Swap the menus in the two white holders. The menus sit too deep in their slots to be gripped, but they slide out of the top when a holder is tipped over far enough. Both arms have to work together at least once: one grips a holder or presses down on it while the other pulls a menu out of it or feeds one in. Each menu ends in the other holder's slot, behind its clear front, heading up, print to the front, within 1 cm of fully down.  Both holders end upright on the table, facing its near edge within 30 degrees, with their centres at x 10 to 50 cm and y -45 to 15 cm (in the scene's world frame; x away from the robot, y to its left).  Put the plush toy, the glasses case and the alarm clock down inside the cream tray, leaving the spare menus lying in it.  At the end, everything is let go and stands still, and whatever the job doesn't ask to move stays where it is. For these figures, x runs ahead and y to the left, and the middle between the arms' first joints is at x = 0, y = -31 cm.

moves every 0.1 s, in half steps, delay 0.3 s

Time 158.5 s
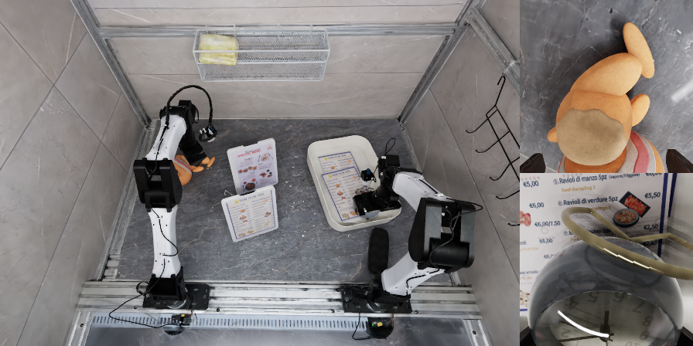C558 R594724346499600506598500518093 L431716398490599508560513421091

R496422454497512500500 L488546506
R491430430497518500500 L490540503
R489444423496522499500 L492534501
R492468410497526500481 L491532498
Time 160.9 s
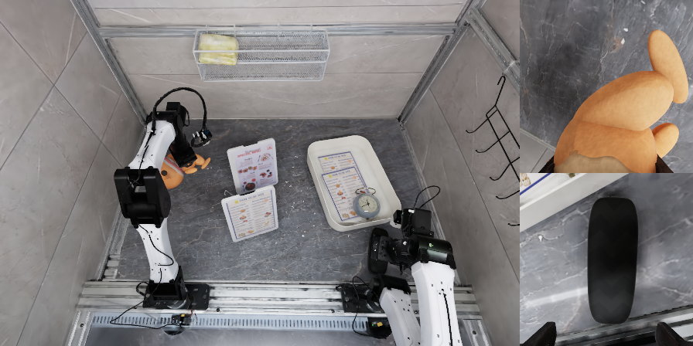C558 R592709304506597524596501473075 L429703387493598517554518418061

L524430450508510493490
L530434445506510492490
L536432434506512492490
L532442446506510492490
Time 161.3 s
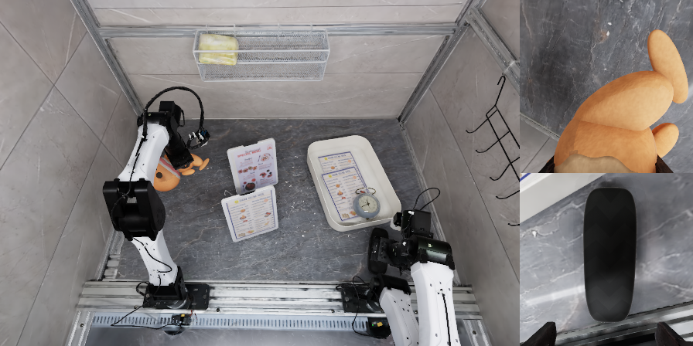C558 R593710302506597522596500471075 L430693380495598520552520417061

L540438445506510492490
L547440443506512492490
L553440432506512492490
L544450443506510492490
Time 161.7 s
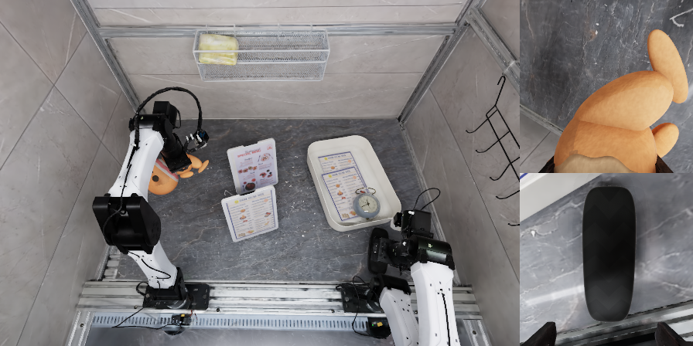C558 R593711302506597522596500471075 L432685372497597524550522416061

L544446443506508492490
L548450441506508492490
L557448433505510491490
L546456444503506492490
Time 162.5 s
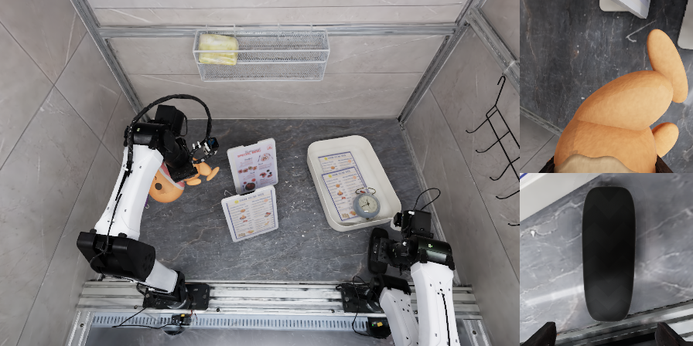C558 R593711302506597522596500471075 L444671358504595530540526412061

L546466444505502494490
L547472443504500495490
L558468436505502496490
L543474448
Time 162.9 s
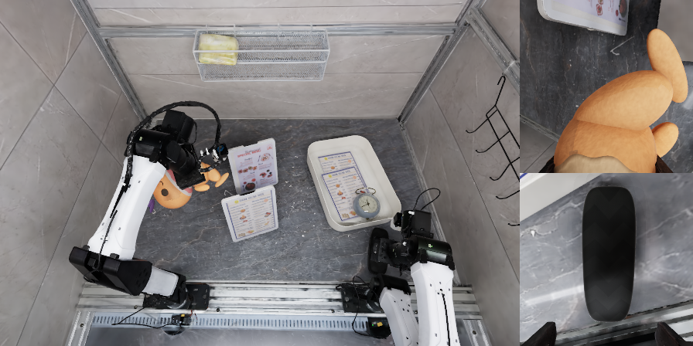C558 R593711302506597522596500471075 L453665349508594533536528411060

L541480448505498496490
L543484448504498498490
L558486439504500498490
L542488452
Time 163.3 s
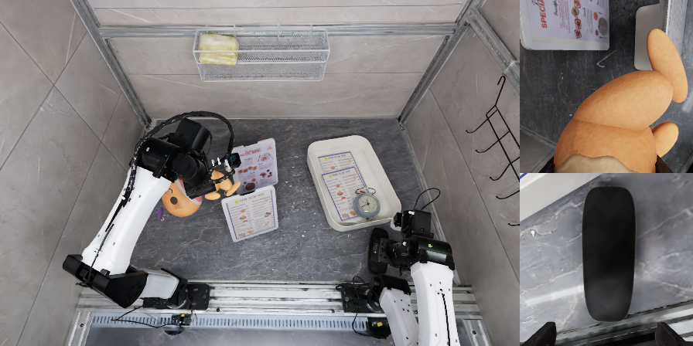C558 R593711302506597522596500471075 L462662341512593533531529409060

L539494457504494498490
L542500456504494501490
L557504446504498501490
L542502459
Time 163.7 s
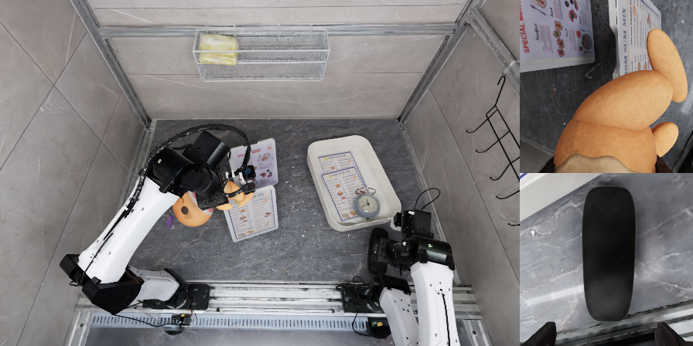C558 R593711302506597522596500471075 L471661332514593533526529408060

L539508467502494501490
L543514468500494503490
L560520458502498504490
L547520468
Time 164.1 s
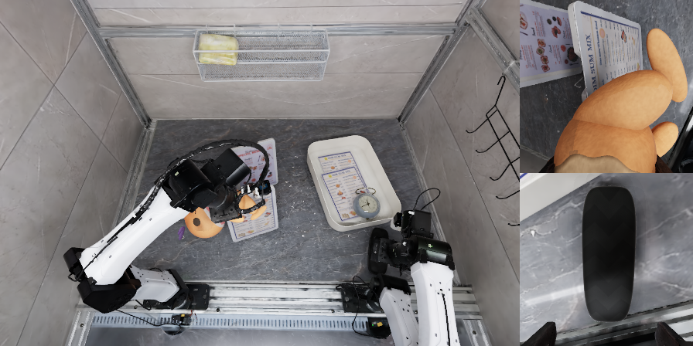C558 R593711302506597522596500471075 L480663324514593533522530407060

L547524476500496503490
L553526478500496503490
L568532474502500504490
L557526479
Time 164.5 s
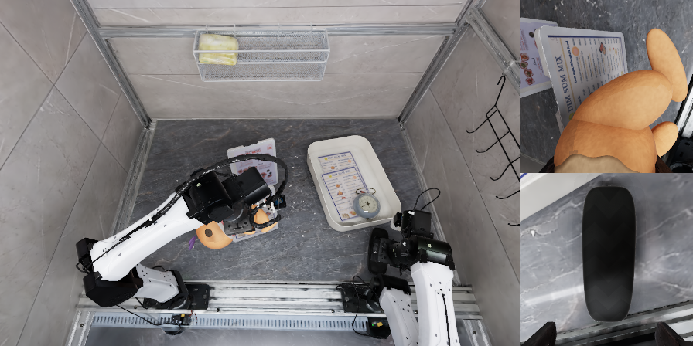C558 R593711302506597522596500471075 L488666317513594531517529406060

L557530486502498501490
L557534486502498501490
L566546483499500504490
L557538486
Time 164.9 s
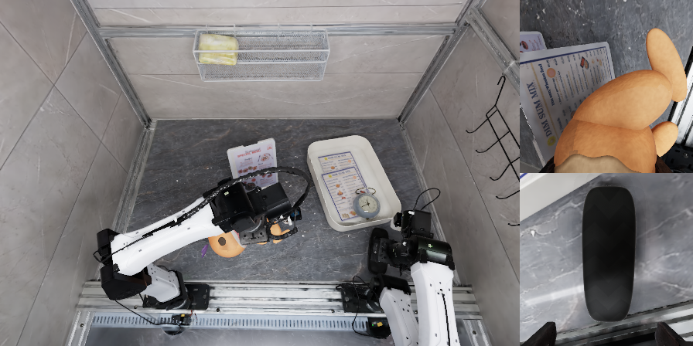C558 R593711302506597522596500471075 L497672313510595529513528405060

L556540490499500502490
L556542490497502500490
L565554488496506502490
L555544487
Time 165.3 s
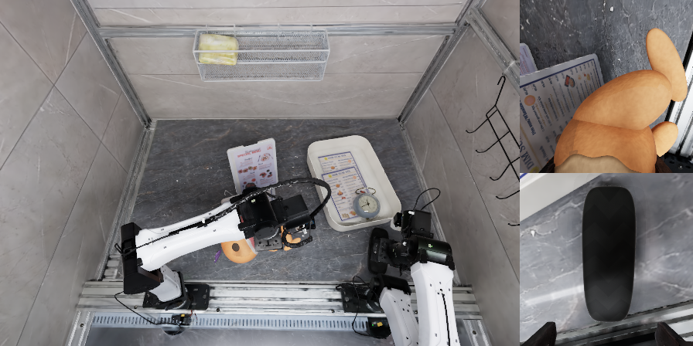C558 R593711302506597522596500471075 L505679310506596527510526404060

L555548487496504502490
L555552487494506501490
L563562488493506502490
L551550489494506501490
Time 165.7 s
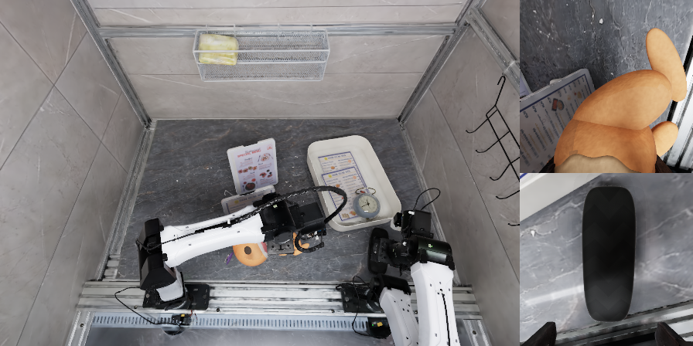C558 R593711302506597522596500471075 L512687310504597525506525403060

L553550491494506501490
L555550492496508499490
L560564491494510501490
L550550491494508501490
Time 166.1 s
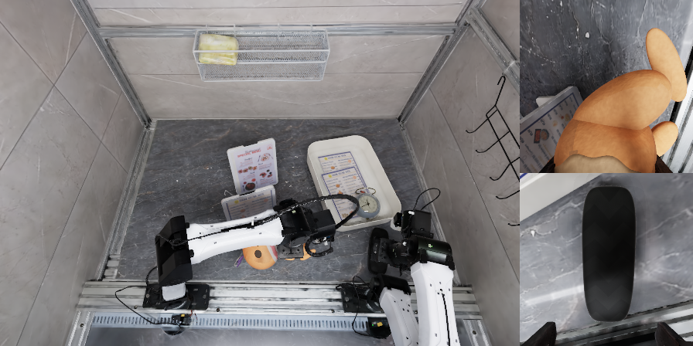C558 R593711302506597522596500471075 L519697309501598522504522402060

L549548492496508499490
L546542493495508496490
L545544494495508496490
L541546494497508498490
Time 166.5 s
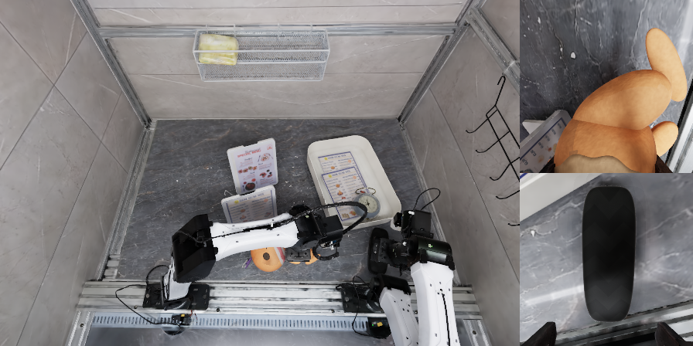C558 R593711302506597522596500471075 L524708309498598519500519402060

L536538493497506498490
L529530492
L522524492
L517522491
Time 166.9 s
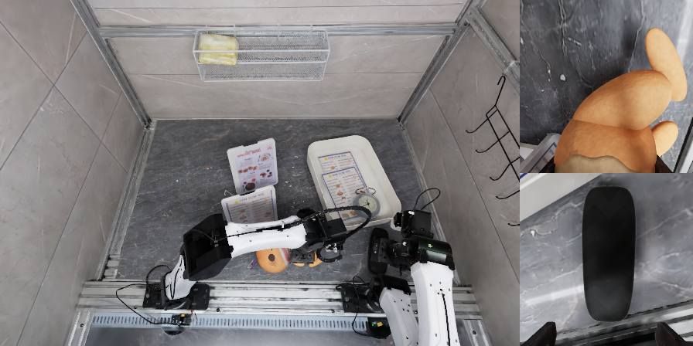C558 R593711302506597522596500471075 L528716309498599517498517401060

L510524490
L504528488
L503530487
L504530488
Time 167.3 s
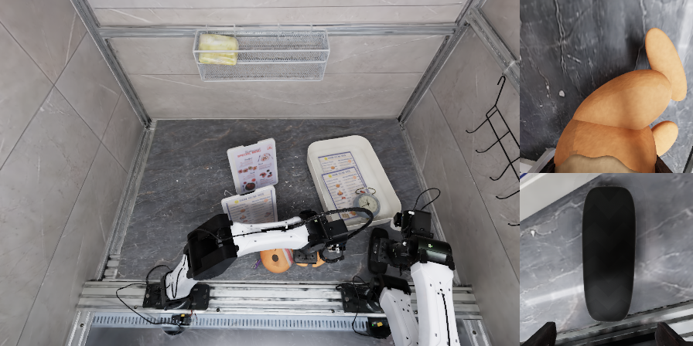C558 R593711302506597522596500471075 L531718310500599517497517401060

L504522488
L504516488
L504512488
L501510488
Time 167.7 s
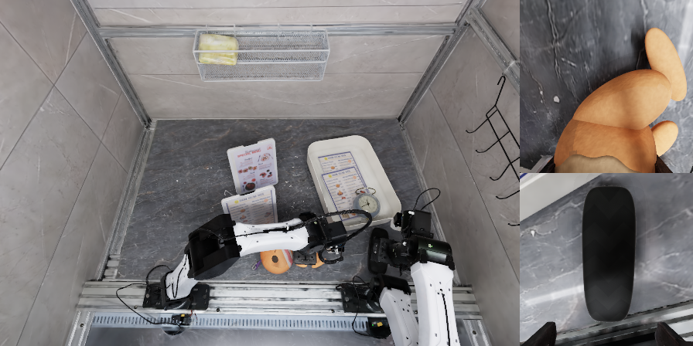C558 R593711302506597522596500471075 L531722310500599517497517401060

L501510488
L501510488
L501508493
L501506496
L501504498
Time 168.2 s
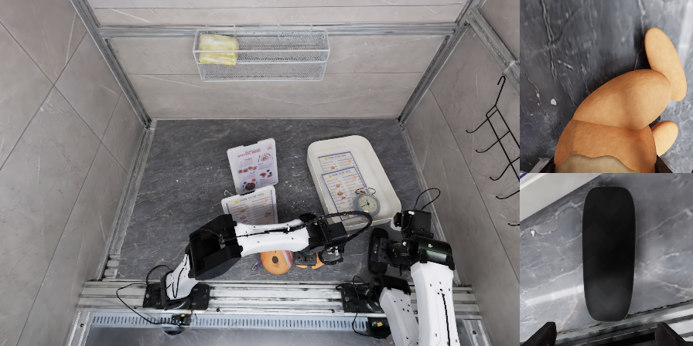C558 R593711302506597522596500471075 L531722309500599517496517401060

L501504498
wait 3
R505518509 L501502498500500500532
R509538517 L501502498500500500532
R510562523 L505476494500500500528
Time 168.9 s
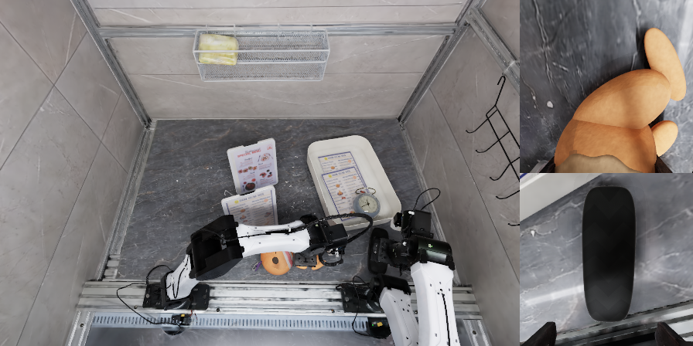C558 R593711302506597522596500471075 L531723309500599517496517402060

R508572532 L508442493
R509556535507498498500 L511408496
R509536537511498496500 L508392496
R509520537512498497500 L498388496501496498500
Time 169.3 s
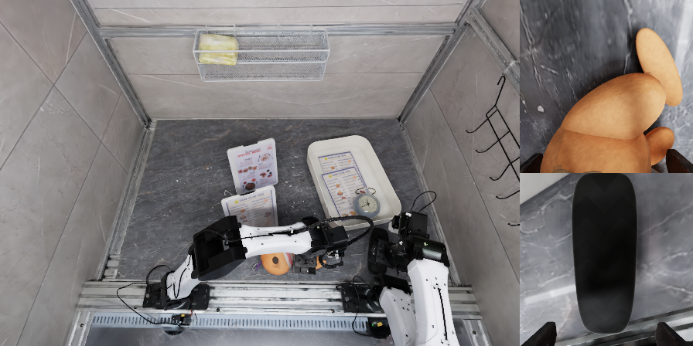C558 R593718302506598518595500470075 L531724307498599516495516401091

R507512531512498497500 L487416497
R504512521508498499500 L474420508501492498500
R502514517506498499500 L465416519501490496500
R500518513 L469394529503490490500
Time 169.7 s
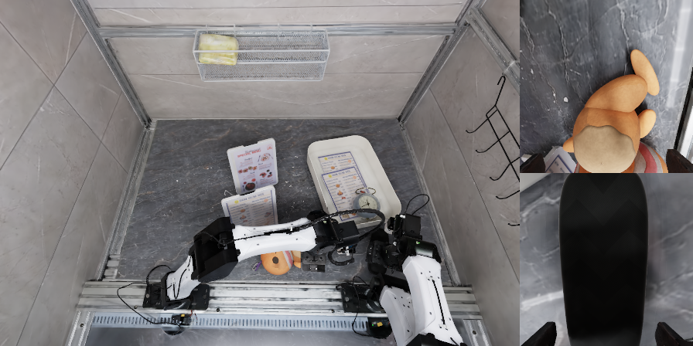C558 R594725304506598518595500470075 L536712307502599517495517402091

R500514510 L478396528504490485500
R500512510 L472390542506488479500
R500512513 L460394548507486478500
R500516510 L457392558507486475500
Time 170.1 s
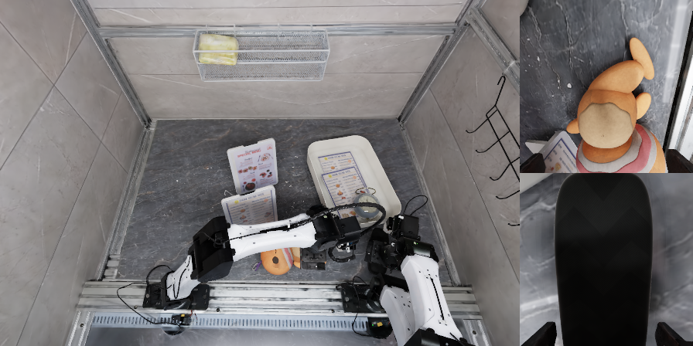C558 R594728305507598520596499470075 L534704307501599515498515401091

R500512510 L463410547506488479500
R500506510 L460416548507490478500
R500500513 L458420551507490478500
R500500510 L453414560507488475500
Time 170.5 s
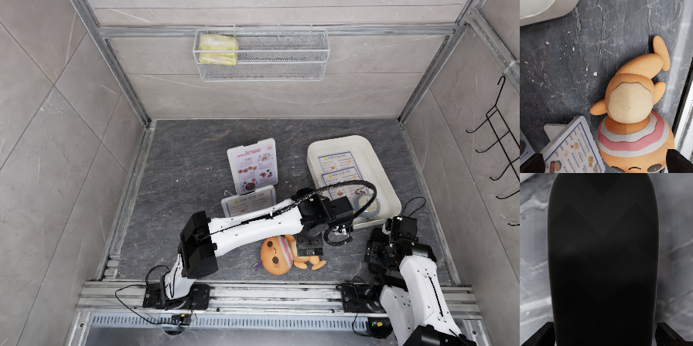C558 R594730305507598520596499470075 L531693314508598518506517402091

R499500507 L462424552507492478500
R499500507503498500460 L461428553510492475500
R498500506503498500460 L463430555511492473500
R499502504502498501460 L456424562511490470500
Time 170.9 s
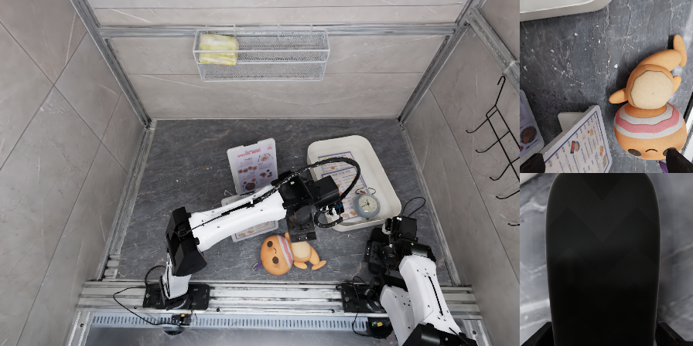C558 R595730306507598521596499470075 L525686322514597519515517403091

R500502503502500501460 L465428554511492473500
R500486500501500498460 L465430554512492471500
R499472494 L464432556512492471500
R500456490 L458430564512490469500
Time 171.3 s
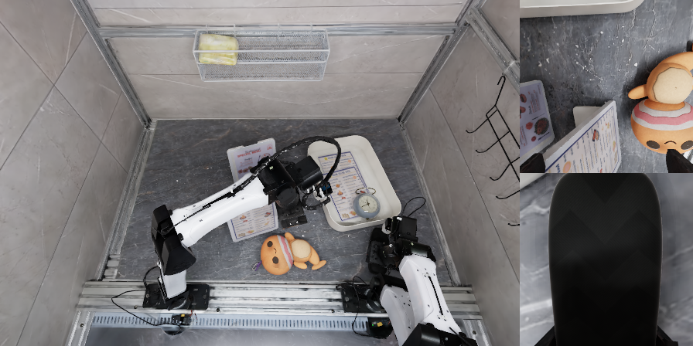C558 R595730306507597521596500471060 L520680331521595522524517404091

R501458493 L464434556512492471500
R502438497 L472438542512496474500
R502422497 L480442532513498477500
R502404497 L479444534513498477500
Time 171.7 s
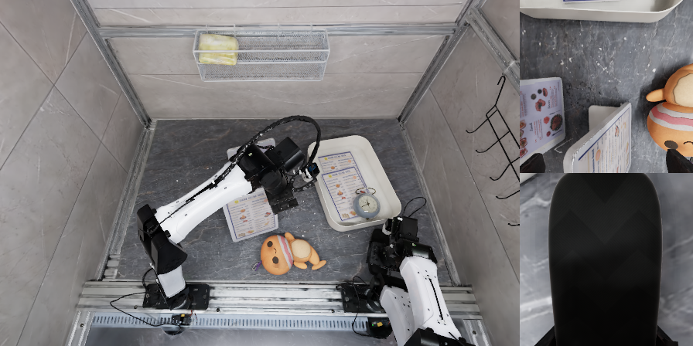C558 R594728305507598521596500471060 L514675340528593525532515407091

R501426496 L479448527512498481500
R501432498496498502490 L484452518512498484500
R502430504493498502490 L492456504513502487500
R505412519 L494458501511502489500
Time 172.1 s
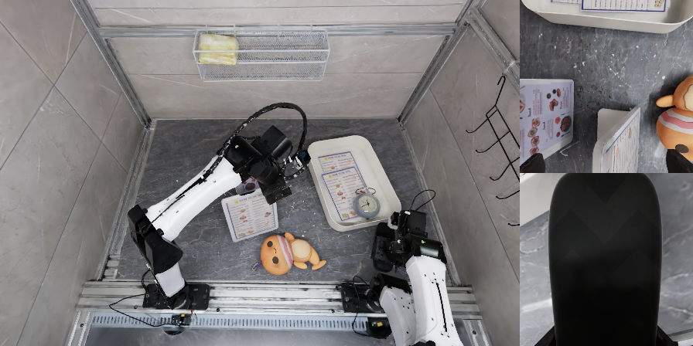C558 R595717307508597524596500471060 L511672345534590526537513408091

R504430518 L493458502513502490500
R498442529500494500490 L493458502513502490500
R492450539497492500490 L493462502512502491500
R491440561500490500490 L495476504508500493500
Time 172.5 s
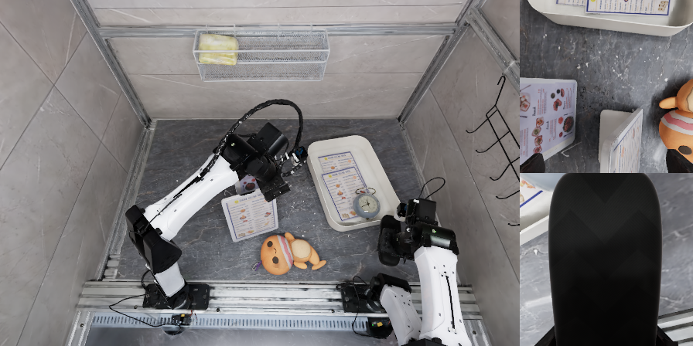C558 R596706309507597522596499471060 L510671346535590527538513408091

R494450554503494500490 L498494506
R493462558504494498490 L499506507
R490468565504494498490 L500508503
R488468584504490498490 L502508501
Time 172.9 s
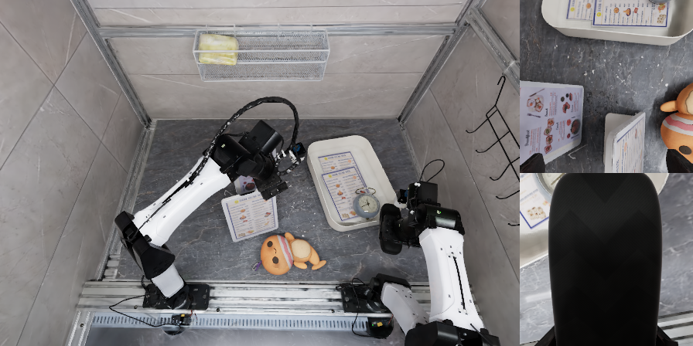C558 R595699316505598519597500477060 L510665346540586532537516409091

R493474571507494498490 L502508501
R494478573510494497490 L502506501
R490482578510494497490 L502506501
R488486594508490499490 L502504501
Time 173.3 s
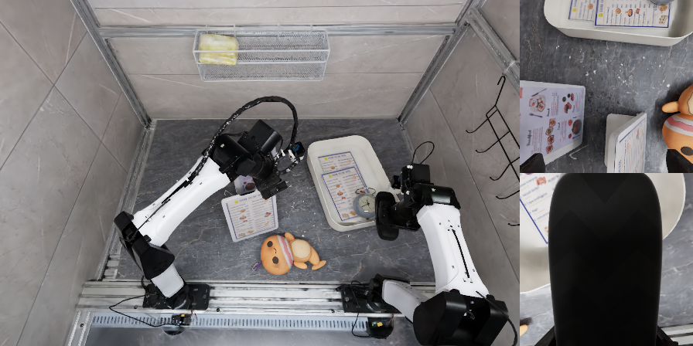C558 R593697326503598517598500482060 L509665346540586532538516409091

R491486577510494497490 L502504501
R491488577510492497490 L502504501
R487488581510490497490 L502504501
R485494597508486499490
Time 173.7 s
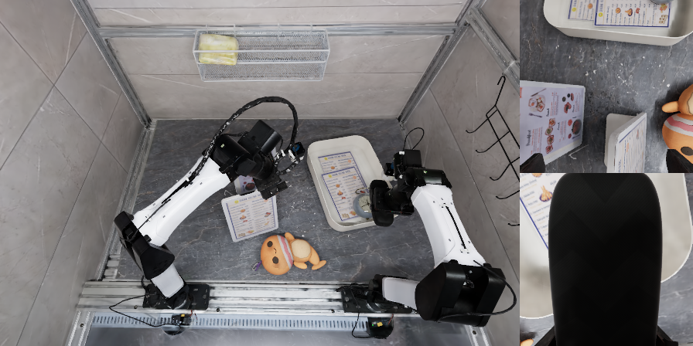C558 R592697337503598517599500487060 L509665346540586532538516409091

R490494578508490499490
R488496577508488499490
R486496580508486499490
R482500598508482499490
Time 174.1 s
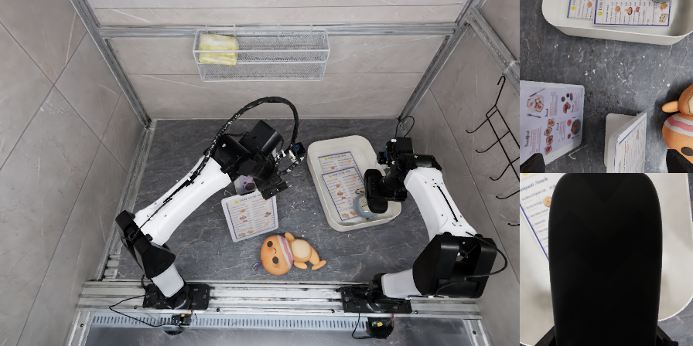C558 R591699348502598518600499491060 L510666347539586531538516409091

R484500576508486499490
R486504573507486501490
R484506576507484501490
R483512593507482501490
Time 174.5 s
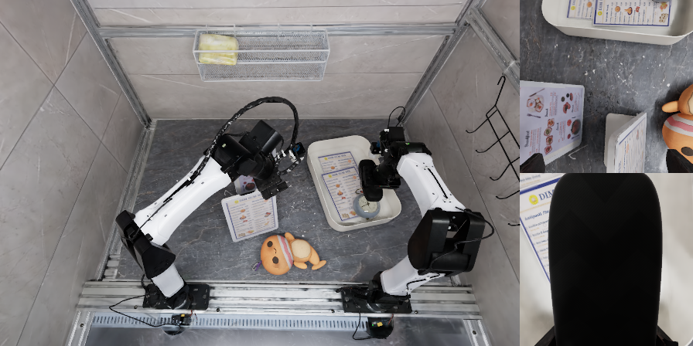C558 R590702359502598518600499497060 L510666347539586531538516409091

R484510573506486502490
R484518566506484502490
R488524567506484502490
R490534581508482503490
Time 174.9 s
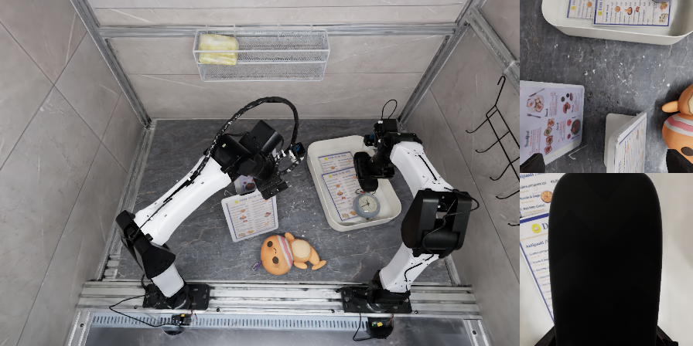C558 R589706370501598519600498503060 L510666347539586531538516409091

R490526565508484503490
R498534549506486505490
R505532536508488503490
R509536537508488503490
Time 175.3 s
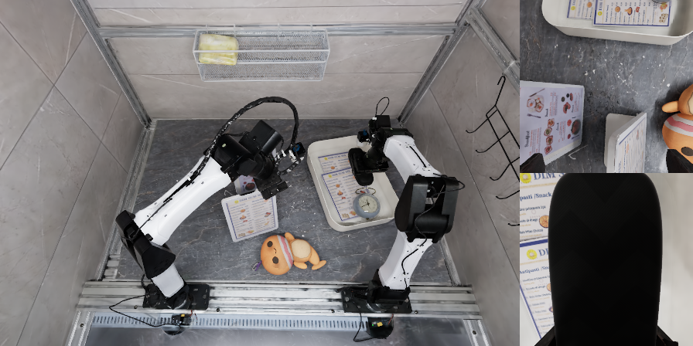C558 R589712379500598518600498509060 L510666347539586531538516409091

R513540533505490504490
R513536525505492504490
R506530518505494504490
R500524513505496504490
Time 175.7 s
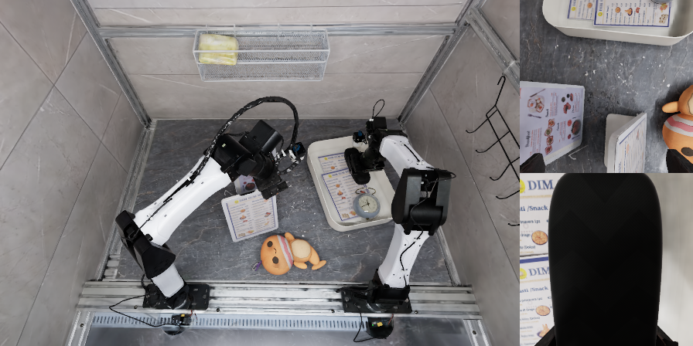C558 R589719383498598519599499516060 L510666347540586532538516409091

R495522509
R497524508
R496524505
R496524505
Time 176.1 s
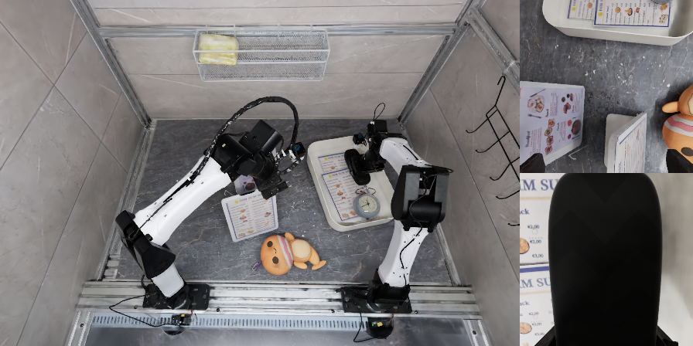C558 R591723385498598521598498518060 L510666347540586532538516409091

R496522505
R496516505
R496512505
R498508503
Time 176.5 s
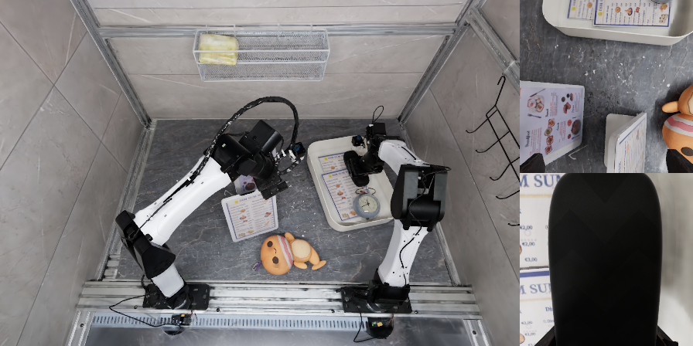C558 R591726385498598521598498518060 L510666347540586531538516409091

R498506503
R496506502
R497506500
R497506500
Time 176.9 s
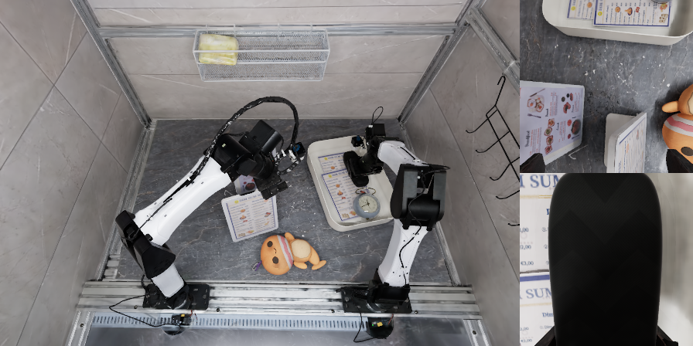C558 R591727386498598522598498518060 L510666347539586531538516409091

hold
hold
hold
hold
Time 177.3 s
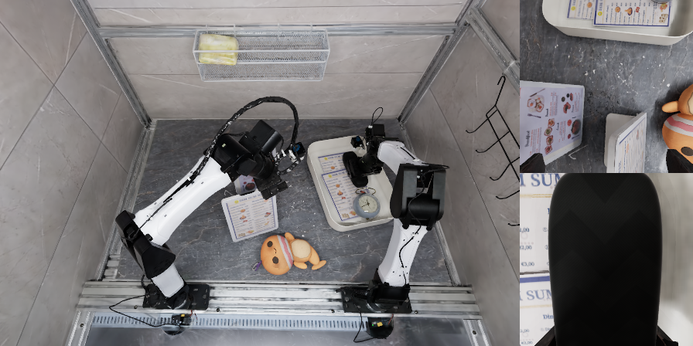C558 R591728386496598521598500518060 L510666347539586531538516409091

R502498501500500500514
R502498501500500500515
R502500501500500500513
hold
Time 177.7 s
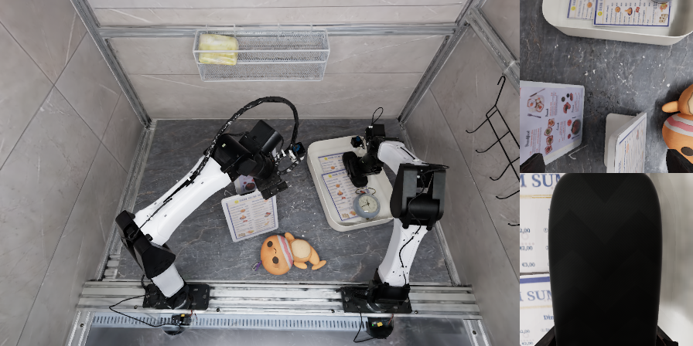C558 R590728386496598521598500518061 L510666347539586531538516409091

hold
hold
R500474500
R500448500
